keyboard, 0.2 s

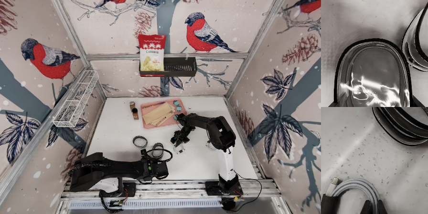R 105 874 387, -45 80 -40, -65 2 76, 7. L -76 858 235, -6 91 42, 95 -8 30, 72. Camera 887, 0 76 65, 100 1 0

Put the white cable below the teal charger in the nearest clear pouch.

R> r4 x5 L> x5
